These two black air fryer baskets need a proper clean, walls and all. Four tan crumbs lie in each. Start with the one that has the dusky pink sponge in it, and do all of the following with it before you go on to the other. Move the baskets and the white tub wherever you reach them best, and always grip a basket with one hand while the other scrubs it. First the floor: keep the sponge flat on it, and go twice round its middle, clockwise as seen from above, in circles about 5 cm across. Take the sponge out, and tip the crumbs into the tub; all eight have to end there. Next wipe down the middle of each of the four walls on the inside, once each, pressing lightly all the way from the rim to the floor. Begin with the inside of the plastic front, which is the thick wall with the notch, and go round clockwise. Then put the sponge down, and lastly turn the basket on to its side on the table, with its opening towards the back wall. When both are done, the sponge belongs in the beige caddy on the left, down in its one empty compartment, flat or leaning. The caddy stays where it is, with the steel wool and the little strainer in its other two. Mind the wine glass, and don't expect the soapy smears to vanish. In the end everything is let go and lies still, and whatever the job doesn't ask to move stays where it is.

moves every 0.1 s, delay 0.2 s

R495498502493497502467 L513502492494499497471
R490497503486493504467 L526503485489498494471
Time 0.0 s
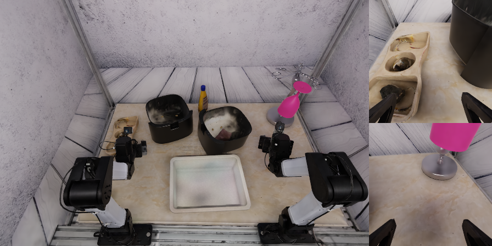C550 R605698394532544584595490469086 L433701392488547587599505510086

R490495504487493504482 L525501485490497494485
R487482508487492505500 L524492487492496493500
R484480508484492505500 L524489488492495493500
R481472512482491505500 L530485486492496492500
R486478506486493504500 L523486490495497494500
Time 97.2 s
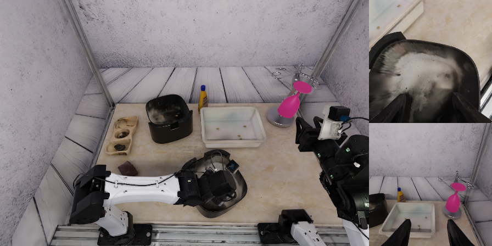C550 R592615352498509600600500502046 L535681329547573550563513423061

R501503500 L527490480499512495500
R501503500 L525489482499511495500
R500503500 L524488482499510495500
R500503500 L524489481498511495500
R501502500 L523490482498510495500
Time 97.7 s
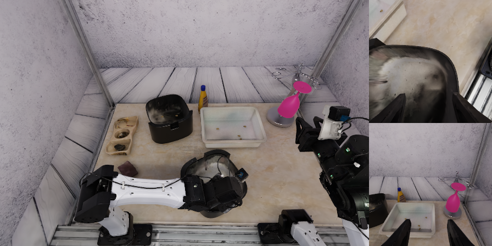C550 R592616352498509600600501502046 L539682324551573546556513418061

L521490483498510495500
L521490483499510495500
L522490482499510495500
L521489484499509495500
L518489486498508496500
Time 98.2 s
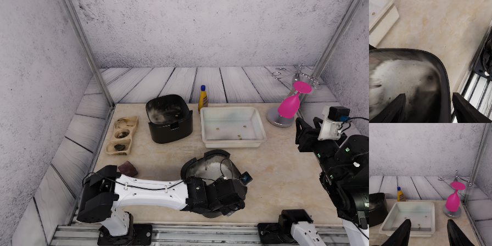C550 R592616352498510600600501502046 L542683322553573543551512415061

L516487488498507495500
L515487488499506495500
L514489489499506496500
L514489489499506496500
L512490491499505496500
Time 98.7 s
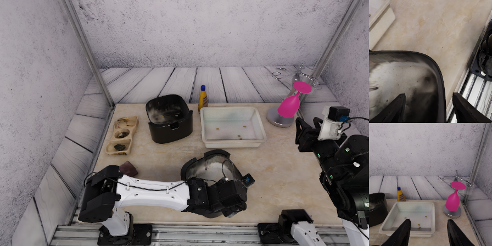C550 R592616352498510600600501502046 L544683320555573541549512414061

L508494494499503497500
L504498497
L502499499
L501500500
hold
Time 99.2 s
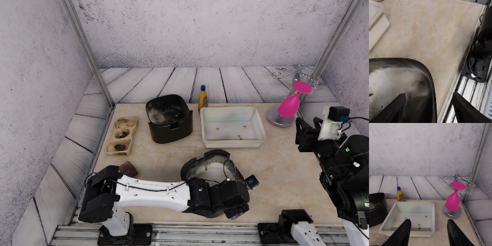C550 R592616352498510600600501502046 L547680318559572538546509411061

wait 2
L504511501500499498500
L508521501501499496500
L506531501
L500536500500499500500
L498530501
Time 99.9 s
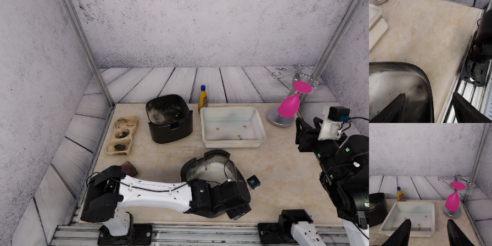C550 R592616352498510600600501502046 L549682318561570537545508411061

L499520501
L497517501500498500500
L495517501
L493518501
L492518501500498503500
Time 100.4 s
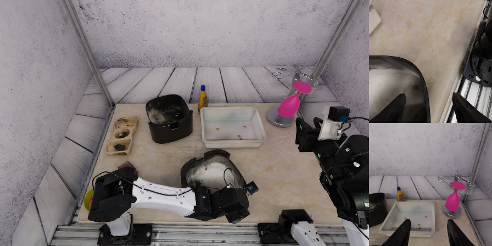C550 R592616352498510600600501502046 L550691317562569537545508411061

L492517501500498503500
L492517501500498503500
L491517501500498503500
L491515502500498503500
L491512502500498503500
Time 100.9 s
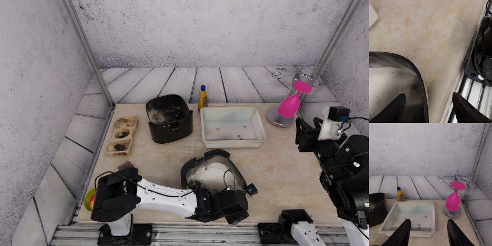C550 R592616352498510600600501502046 L550695317561570537545508411061

L492509502
L492509502
L492509502
L492509502
L492508502
L495505502
L497502502
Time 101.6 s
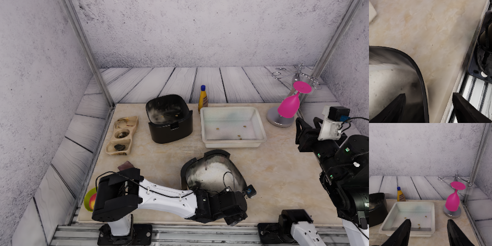C550 R592616352498510600600501502046 L549697317559571537545509411061

L499500502
L499501501
hold
hold
L499501500500500500460
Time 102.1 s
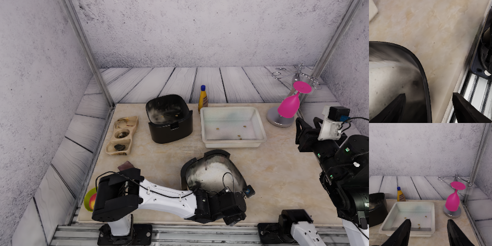C550 R592616352498510600600501502046 L548698318559572538546509412061

L499500500500500500460
L500500500500500500467
L499500500500500500486
L499501500500500501493
L499503497
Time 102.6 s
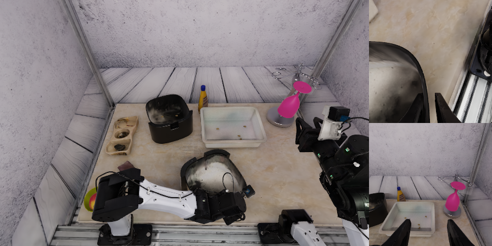C550 R592616352498510600600501502046 L548697318559571539547509412011

L499503497
L499503497
L499503497
L499502497499502501494
L498502498499502501494
L492494496492505500500
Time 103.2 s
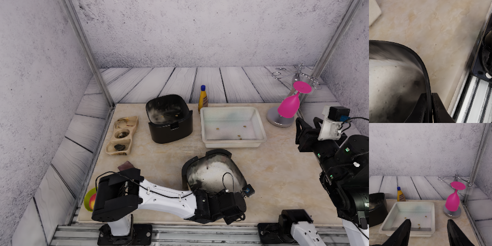C550 R592616352498510600600501502046 L548697318559570540548510413005

L487485494486510498500
L480473497479512495500
L478463499476513492496
L481458501474512490496
L483457501474512490496
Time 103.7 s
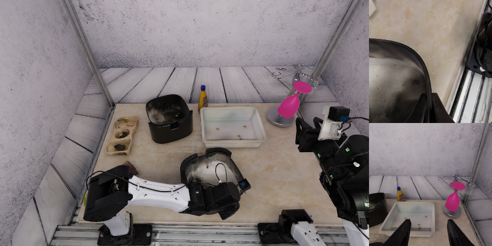C550 R592616352498510600600501502046 L544693320562573528542500409005

L490456501473512490496
L496453500472512489496
L504452498471512489496
L512451495470513488496
L523451492470514488496
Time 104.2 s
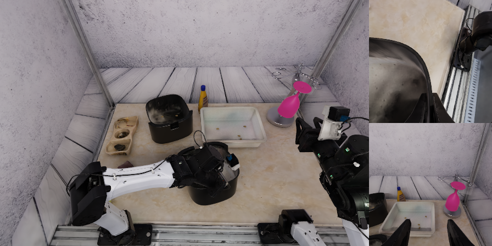C550 R592616352498510600600501502046 L537677329570571502534469411005

L528450491470514488496
L536450491470514488496
L540449492469512489496
L542453495472510489496
L541457497475508490496
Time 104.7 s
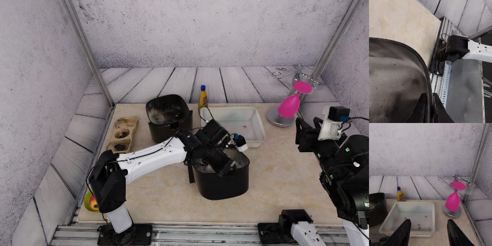C550 R592616352498510600600501502046 L549665332574562472522439423005

L534462498479506491496
L535464501480504491496
L538466503481503491496
L537466504483503491496
L539468507482503490496
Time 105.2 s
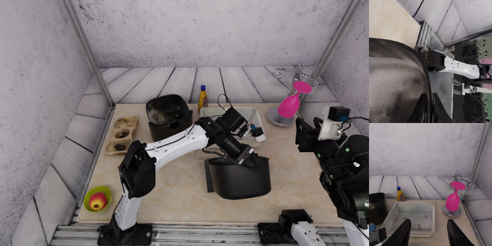C550 R592616352498510600600501502046 L563659333574550455517421441005

L540469509482503489496
L534469507484503489496
L533471512483503487496
L532473517482503487496
L528476526480503486496
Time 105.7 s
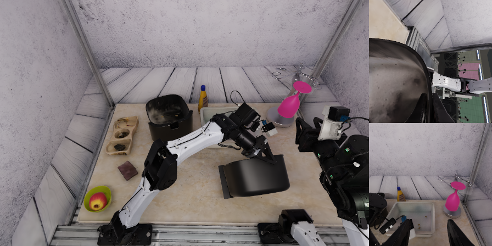C550 R592616352498510600600501502046 L577658339576536446516409462005

L522478529482503485496
L511476525488502486496
L505478523493501488496
L501480519496501488496
L499481515498502489496
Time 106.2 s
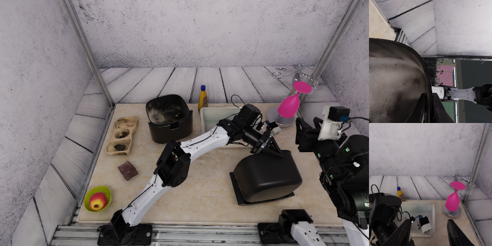C550 R592616352498510600600501502046 L587662348578515440512401490005

L497482513500502489496
L497482511501502490496
L497483510502501490496
L498484508502501491496
L497487508502501493496
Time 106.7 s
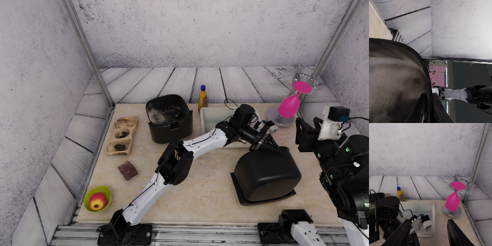C550 R592616352498510600600501502046 L587663353578508438508400497005

L496490507502500495496
L497492506502500496496
L497493506502499496496
L498494506502499496496
L498494506502499496540
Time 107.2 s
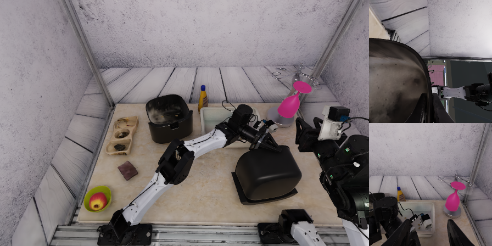C550 R592616352498510600600501502046 L587663353578506438506400498005

L498494506502499497540
L498494506502499496540
L498494506502499497540
L499494506502499497535
L499496506502499497516
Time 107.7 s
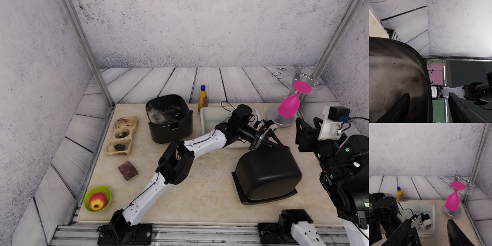C550 R592616352498510600600501502046 L587662353578505437505400499060

L499496504502499498500
L500497502
hold
hold
hold
